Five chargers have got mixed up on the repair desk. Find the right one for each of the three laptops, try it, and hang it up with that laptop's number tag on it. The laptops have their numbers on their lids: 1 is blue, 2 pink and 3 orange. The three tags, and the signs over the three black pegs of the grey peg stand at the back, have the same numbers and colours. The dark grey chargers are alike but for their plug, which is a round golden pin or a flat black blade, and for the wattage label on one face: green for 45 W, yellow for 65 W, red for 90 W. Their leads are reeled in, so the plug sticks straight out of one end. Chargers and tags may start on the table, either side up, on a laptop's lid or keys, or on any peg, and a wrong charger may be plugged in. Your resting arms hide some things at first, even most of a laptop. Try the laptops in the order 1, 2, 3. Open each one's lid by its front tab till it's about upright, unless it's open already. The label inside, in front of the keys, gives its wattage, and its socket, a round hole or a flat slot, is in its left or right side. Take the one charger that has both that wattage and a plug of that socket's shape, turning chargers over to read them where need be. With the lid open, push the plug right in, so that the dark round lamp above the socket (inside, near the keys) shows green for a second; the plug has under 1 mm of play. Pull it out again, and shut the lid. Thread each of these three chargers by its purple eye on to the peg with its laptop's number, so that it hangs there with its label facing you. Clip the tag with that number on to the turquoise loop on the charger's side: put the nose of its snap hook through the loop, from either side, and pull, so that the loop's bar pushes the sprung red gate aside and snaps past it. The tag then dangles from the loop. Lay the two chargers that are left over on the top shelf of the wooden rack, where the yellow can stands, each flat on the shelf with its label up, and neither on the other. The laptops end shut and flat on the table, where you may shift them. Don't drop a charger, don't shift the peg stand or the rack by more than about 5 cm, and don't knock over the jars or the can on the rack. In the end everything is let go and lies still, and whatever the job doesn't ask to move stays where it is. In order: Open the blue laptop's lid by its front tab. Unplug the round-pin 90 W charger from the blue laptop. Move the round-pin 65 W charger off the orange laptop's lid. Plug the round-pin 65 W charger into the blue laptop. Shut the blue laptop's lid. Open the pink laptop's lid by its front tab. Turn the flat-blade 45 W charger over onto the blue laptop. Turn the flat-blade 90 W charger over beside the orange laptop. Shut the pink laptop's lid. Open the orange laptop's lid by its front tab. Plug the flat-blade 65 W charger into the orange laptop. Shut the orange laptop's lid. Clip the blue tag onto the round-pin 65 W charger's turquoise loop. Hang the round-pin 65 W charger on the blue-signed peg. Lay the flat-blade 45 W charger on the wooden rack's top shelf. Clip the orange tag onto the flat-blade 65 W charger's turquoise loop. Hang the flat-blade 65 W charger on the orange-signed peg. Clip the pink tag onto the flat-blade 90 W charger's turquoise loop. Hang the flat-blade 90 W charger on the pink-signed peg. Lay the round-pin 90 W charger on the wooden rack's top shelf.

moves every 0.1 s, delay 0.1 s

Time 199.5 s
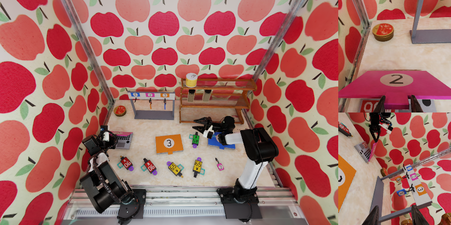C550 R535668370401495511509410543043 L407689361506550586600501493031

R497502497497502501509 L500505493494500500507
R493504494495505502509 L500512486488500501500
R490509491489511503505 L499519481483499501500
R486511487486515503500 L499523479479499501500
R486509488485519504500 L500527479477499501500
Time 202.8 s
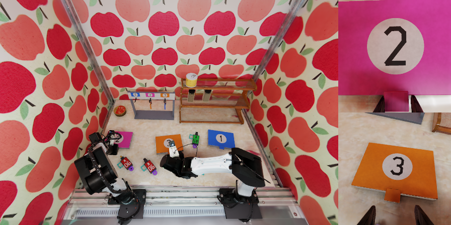C550 R504700339481562576596497527051 L407713350505589544600498493031

R502511492494508499500 L500509495493500501500
R501512492493508498500 L500509495493500501500
R500513491493507498500 L500509495493500501500
R498512491493507499500 L500509495493500501500
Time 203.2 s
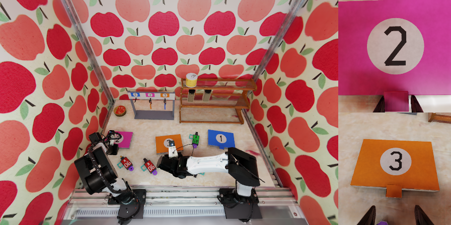C550 R503702337488567573599500517051 L407713350505589544600498493031

R500510492495504498500 L500509495493500501500
R502508494497502498500 L500509495493500501500
R502507495498501497500 L500509495493500501500
R501506496 L500509495493500501500
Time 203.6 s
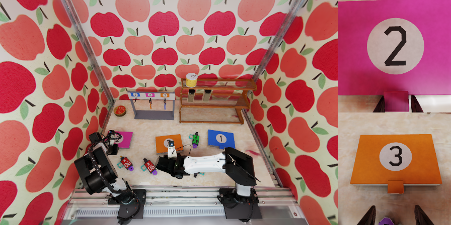C550 R503703336490570571599501513051 L407713350505589544600498493031

R500506497 L500509495494500501500
R500506497 L500509495494500501500
R500505498 L500509495493500501500
R500503499 L500509494493500501500
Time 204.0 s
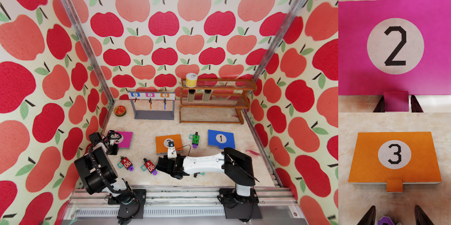C550 R503704336491570570599500513051 L407713350505590544600498493031

L501508495494500501500
L501509495495500501500
L501508495495500501500
L501509495495500501500
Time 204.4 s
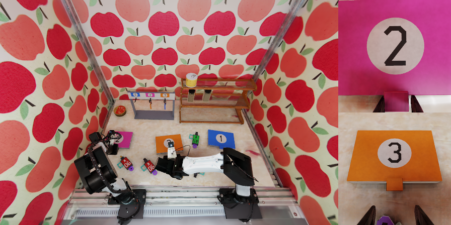C550 R503704336492571570599499513051 L407713350505590544600498493031

L501509495495500501500
L501509495495500501522
L501509495494500501522
L501506496496500501513
hold
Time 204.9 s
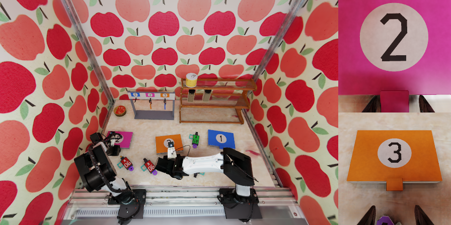C550 R503704336492571570599499513051 L407716348505592538600497493052

L498496503
L499495503
L499495503
L499495503
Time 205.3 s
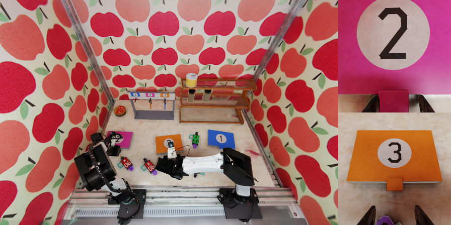C550 R503704336492571570599499513051 L407717348504593537600498493052

L499496503
L499497503
L500498502
L500498502
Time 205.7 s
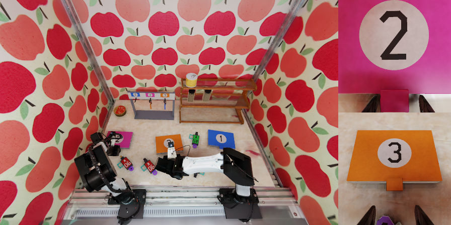C550 R503704336492571570599499513051 L407716348504592538600499493052

L500498502
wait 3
R500503504
R500507509
R499513514500501501500
R498516516
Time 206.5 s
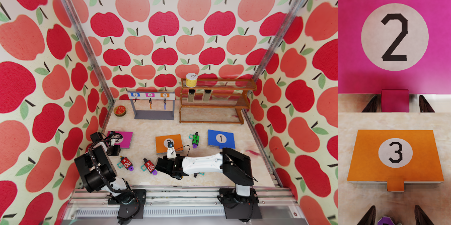C550 R502705336491571570599499513051 L407716348503592538600499493052

R500516517
R500512512
R500509510
R500508509
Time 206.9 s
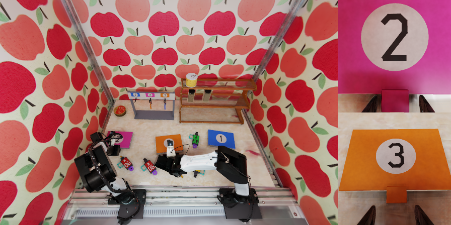C550 R501709340492570570599500512051 L407716348503592538600499493052

R502510509
R503510509
R503509508
R503508507
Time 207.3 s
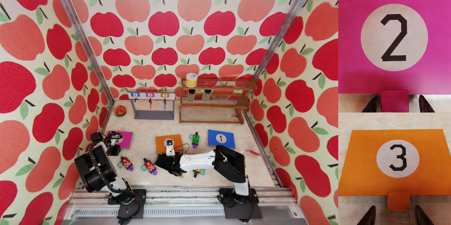C550 R501711342491570570599500512051 L407716348504592539600499493052

R503509507
R504507506
R504506505
R504504504
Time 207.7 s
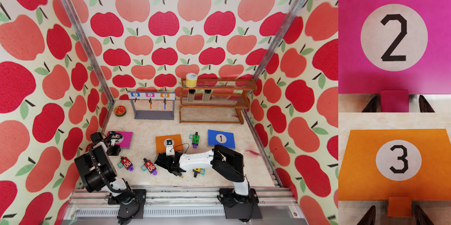C550 R500712343491570571599500513051 L407716348504592539600499493052

R504504503
R505504503
R505504503
R505504502
R504504500
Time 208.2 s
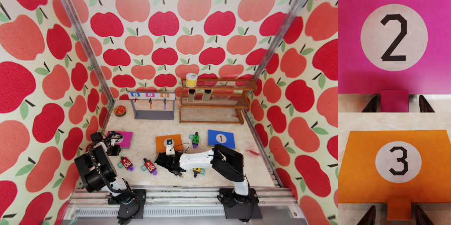C550 R500713344491570571599500513051 L407716348504592539600499493052

R502503499
R501502499
hold
hold
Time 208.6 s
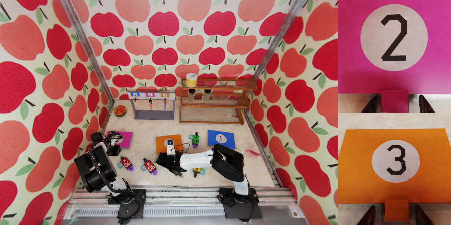C550 R501713344491571570599500512051 L407716348504592539600499493052

R500500500500500500495
R500500500500500500495
R500500500500500500494
R500500500500500500494
R500500500500500500494
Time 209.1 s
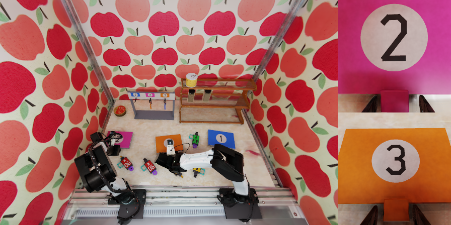C550 R501713344491571570599500512043 L407716348504592539600499493052

R500500500500500500494
R500500500500500500494
R500500500500500500494
R500500500500500500494
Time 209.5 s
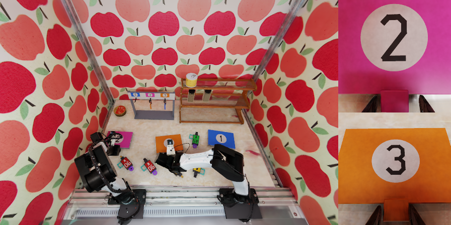C550 R501713344491571570599500512035 L407716348504592539600499493052

R500500500500500500494
R500500500500500500494
R499499500500500500494
R499499500500500500495
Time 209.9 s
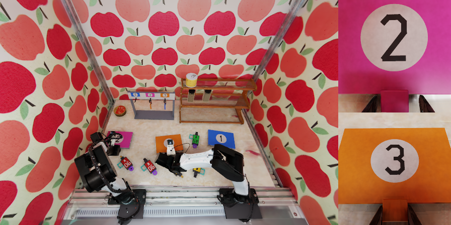C550 R502714344492571570599499512030 L407716348504592539600499493052

R499499500500500501495
R499499500500500500507
hold
hold
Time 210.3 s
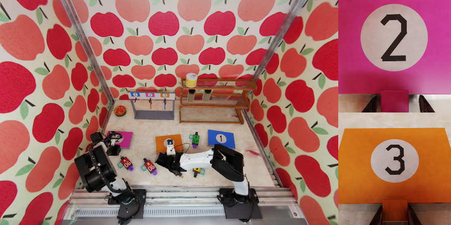C550 R502714344492571570599499512030 L407716348504592539600499493052

hold
R498490500506500501500
R497480500511499502500
R498472504516500502500
R498463506521500503500
R498454510524501504500
